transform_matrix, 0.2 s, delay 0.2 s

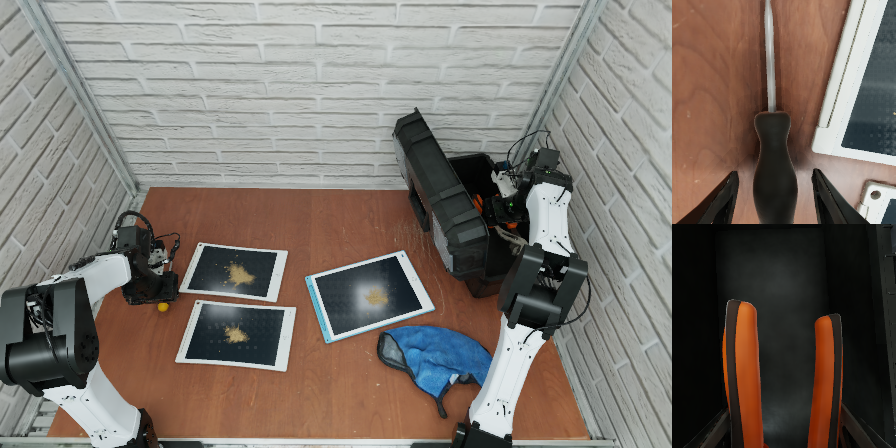R 526 -468 134, 46 4 -89, 16 -99 4, 70. L 352 368 24, 26 4 -96, 10 -99 -1, 54. Camera -122 -52 885, 63 0 -77, 0 -100 1
right matrix: 0.871 0.162 0.463 0.526 0.163 -0.986 0.037 -0.468 0.463 0.043 -0.885 0.134; gripper: 0.070
left matrix: 0.960 0.103 0.261 0.352 0.096 -0.995 0.037 0.368 0.263 -0.011 -0.965 0.024; gripper: 0.054

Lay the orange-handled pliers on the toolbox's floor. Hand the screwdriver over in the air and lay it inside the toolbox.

right matrix: 0.830 0.192 0.524 0.538 0.184 -0.981 0.068 -0.472 0.527 0.041 -0.849 0.094; gripper: 0.029
left matrix: 0.962 0.082 0.259 0.352 0.078 -0.997 0.029 0.366 0.260 -0.007 -0.965 0.022
